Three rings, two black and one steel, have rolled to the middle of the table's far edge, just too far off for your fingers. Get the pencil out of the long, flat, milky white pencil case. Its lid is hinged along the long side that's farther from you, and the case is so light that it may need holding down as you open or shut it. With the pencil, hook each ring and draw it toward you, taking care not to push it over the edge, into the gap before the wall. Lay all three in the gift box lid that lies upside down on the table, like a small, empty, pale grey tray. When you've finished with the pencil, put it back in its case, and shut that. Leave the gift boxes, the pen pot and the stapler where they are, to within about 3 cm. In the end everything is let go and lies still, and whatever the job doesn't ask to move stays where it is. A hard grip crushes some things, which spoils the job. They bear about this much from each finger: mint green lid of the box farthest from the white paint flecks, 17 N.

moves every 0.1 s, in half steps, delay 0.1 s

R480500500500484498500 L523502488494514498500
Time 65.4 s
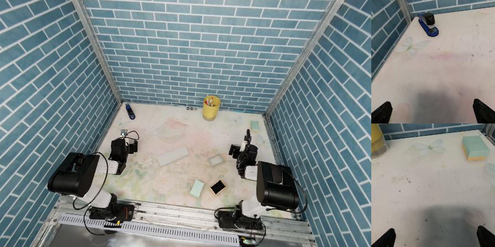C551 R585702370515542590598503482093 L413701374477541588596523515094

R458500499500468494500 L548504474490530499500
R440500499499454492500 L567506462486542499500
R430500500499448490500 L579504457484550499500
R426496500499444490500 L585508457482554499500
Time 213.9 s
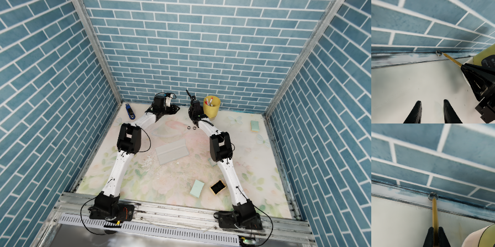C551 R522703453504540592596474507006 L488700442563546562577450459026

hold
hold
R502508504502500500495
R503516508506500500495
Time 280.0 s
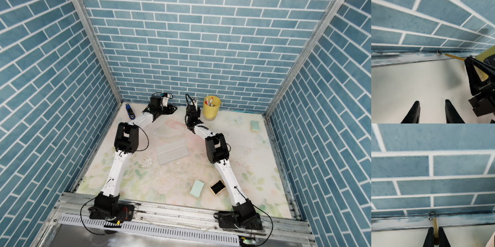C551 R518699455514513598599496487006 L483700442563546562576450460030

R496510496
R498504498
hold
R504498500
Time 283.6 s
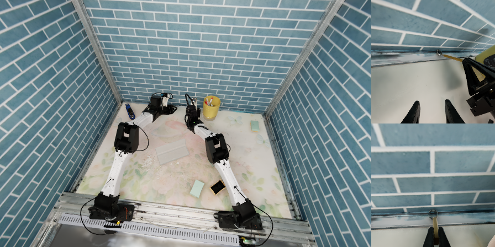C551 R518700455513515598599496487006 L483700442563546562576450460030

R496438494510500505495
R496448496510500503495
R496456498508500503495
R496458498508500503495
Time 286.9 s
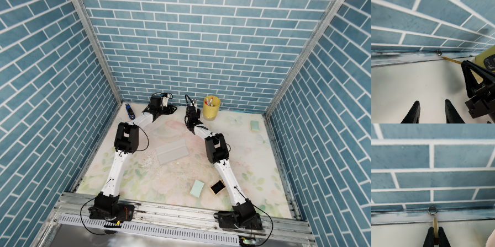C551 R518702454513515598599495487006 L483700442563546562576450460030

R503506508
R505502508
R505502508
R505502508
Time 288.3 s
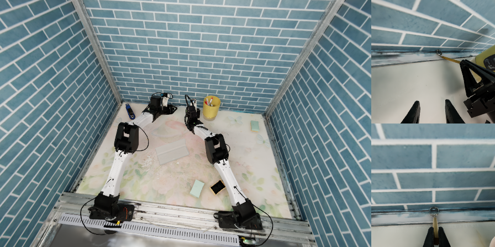C551 R517702455512515598599496488006 L483700442563546562576450460030

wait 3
R500496500502502502495
R500492500
R502488502504502502495
R504486502
R504486502
R502486502
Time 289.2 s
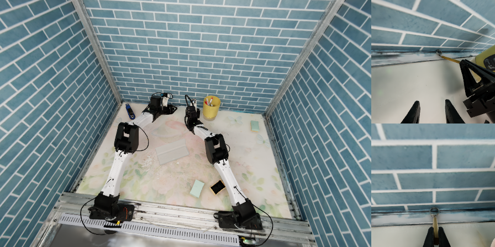C551 R517702455512515598599496488006 L483700442563546562576450460030

R502486502
R502486502
R502490502
R502490502
R502490500
R502490500
R502490500
R502490500
R502490500
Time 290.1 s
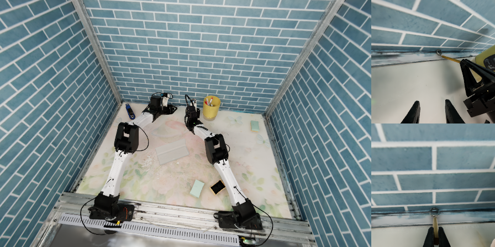C551 R517701455513514598599496488006 L483700442563546562576450460030

R500490500
R500490502
R500492500
R500492500
R498492500
R498492500
R498492500
R500494500
R500494500
R498494500
R498494500
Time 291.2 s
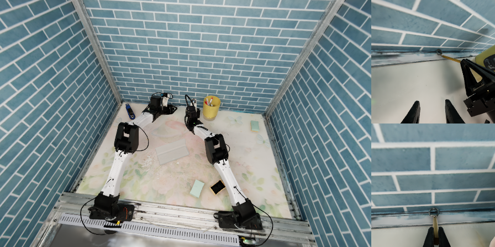C551 R518701455513514598599496487006 L483700442563546562576450460030

R500494500
R498494500
R500494500
R500494500
R500494500
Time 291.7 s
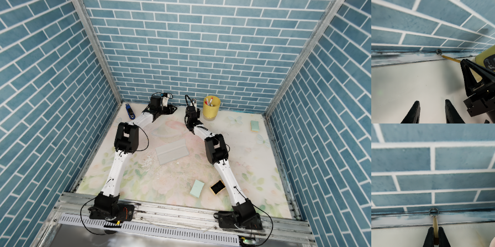C551 R518701455513513598599496487006 L483700442563546562576450460030

R498494500
R498494500
R500490500
R500488502502500500495
R500486502
R500484502
R500484502
R500484502
R500484502
R500484502
R500484502
R500486502
R500488502
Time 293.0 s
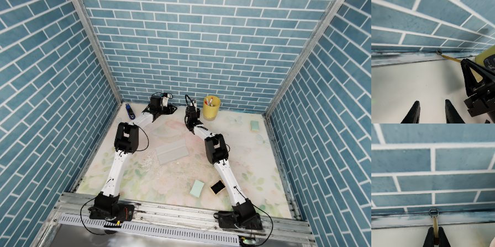C551 R518701455513513598599497487006 L483700442563546562576450460030

R500490502
R500492502
R500492502
R500492502
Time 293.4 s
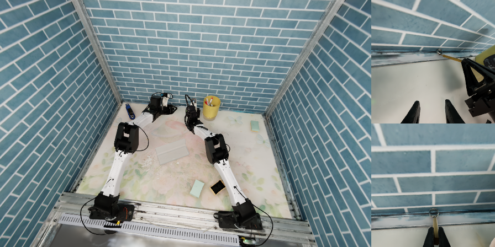C551 R518700455513513598599497487006 L483700442563546562576450460030

R500492502
R500494502
R502494500
R502496500
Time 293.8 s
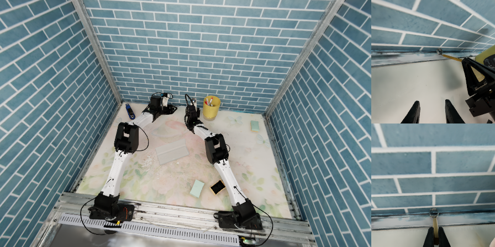C551 R518700455513513598599496487006 L483700442563546562576450460030

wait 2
R500498500
R498498500
R496498498502498502495
R494498498
R494500498
R494502498
R498504498
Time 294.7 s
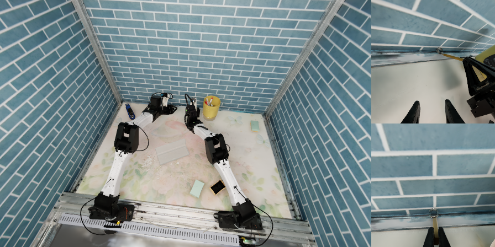C551 R517699455513513598599497488006 L483700442563546562576450460030

R498506498
R498520496
R500542494488500495495
R500556494486500495495
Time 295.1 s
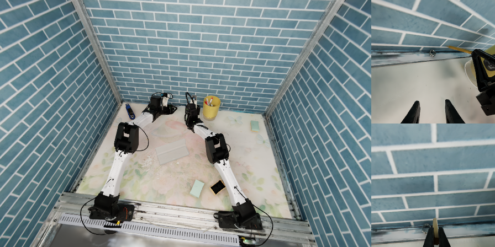C551 R517692456512506599599501488006 L483700442563546562576450460030

R500556494486500495495
R500554494486500495495
R500550494488500495495
R500542496490500497495
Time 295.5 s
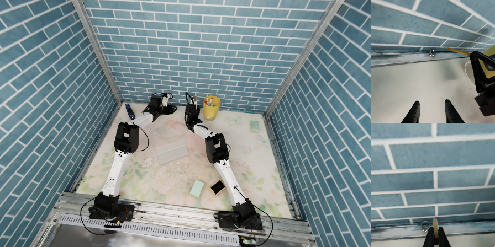C551 R517694456512508599599499488006 L483700442563546562576450460030

R500532498494500496495
R500526498
R500522500
R500520500
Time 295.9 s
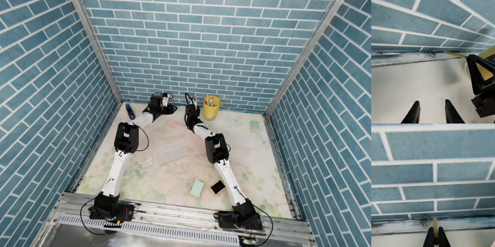C551 R517696455512511599599498488006 L483700442563546562576450460030

R500516500
R500506500
R500494502
R500490502
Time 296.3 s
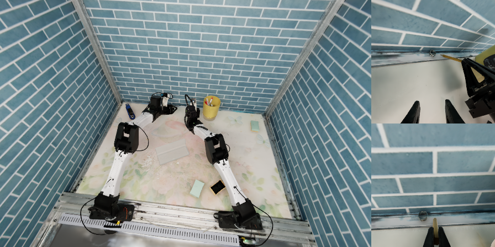C551 R517700455513513598599497488006 L483700442563546562576450460030

R500490502
R500490502
R500490502
R500490502
R500490502
R498490500
R498490500
R500476502504500502495
R500462502506500504495
R500448502508500503495
R498434502510500505495
R490434503508492503495
R480434506506486504495
R472432506504478504495
R468430507502476504495
R468432505498474502495
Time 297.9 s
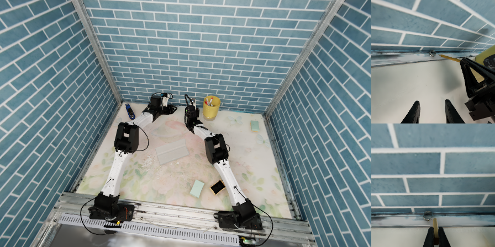C551 R514700456507513599600497494006 L483700442563546562576450460030

R470432506498472502495
R480434504500480502495
R490436503502486502495
R496450500502492502495
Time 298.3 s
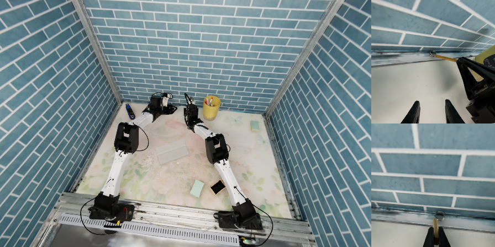C551 R510699456497516599600497504006 L483700442563546562576450460030

R500458500500496500495
R502466500
R502474500
R502470502
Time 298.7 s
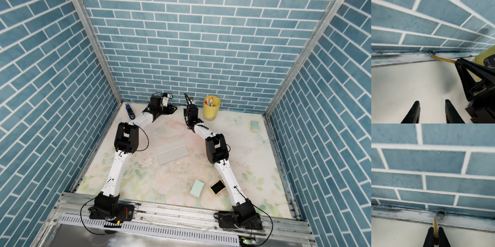C551 R510700456494517598600497506006 L483700442563546562576450460030

R502476502500498500495
R502482500
R502486500
R504492500498498500495
R504496500
R504500500
R504504500496500500495
R504504500
R504504500
R504502500
R504502500
R504502500
hold
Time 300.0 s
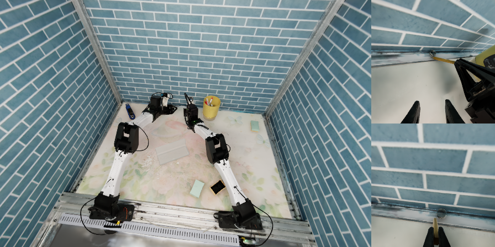C551 R510700456494518598600496507006 L483700442563546562576450460030

R502496502
R502494502
R498494500
hold
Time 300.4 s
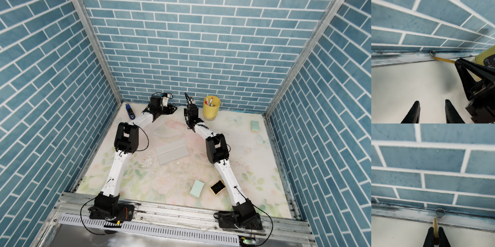C551 R510700456494519598600496507006 L483700442563546562576450460030

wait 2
R502500500
R506500500500502500495
R508500499
R510500501500506500495
R512498501502506500495
R514498501502508498495
R514498501502506498495
R512498501502506498495
R510500501
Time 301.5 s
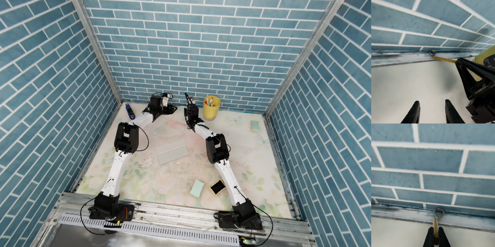C551 R511700456495519598600496506006 L483700442563546562576450460030

R510498499
R508498499
R508500499
R506498500
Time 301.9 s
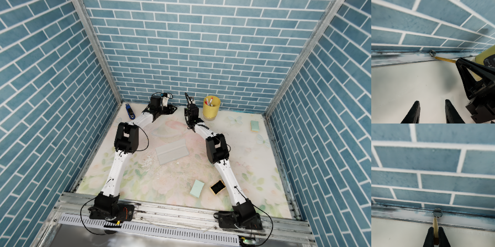C551 R511700456496519598600496505006 L483700442563546562576450460030

R504496500
R500492502
R500492502
R498490502
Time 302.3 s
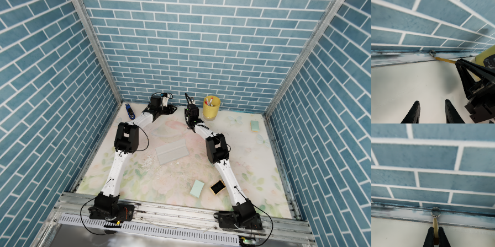C551 R512701456498519598600495503006 L483700442563546562576450460030

R498490502
R498492500
R500492502
R502492502
R502492502
R502492502
R500492502
R498490502
R498490502502500502495
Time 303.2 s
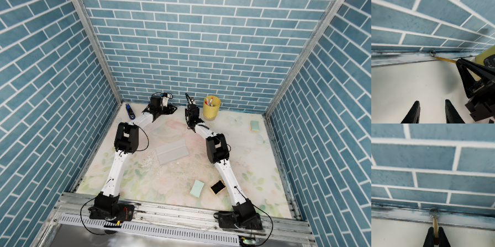C551 R513701456498519598600495503006 L483700442563546562576450460030

R498488502
R498490502
R498494502
R498496500
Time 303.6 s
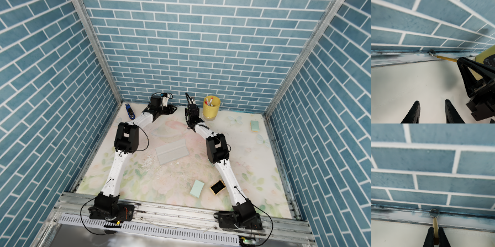C551 R513700457498518598600495503006 L483700442563546562576450460030

hold
R500504500
R500504500
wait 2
R500504500
R500504500
R500504500
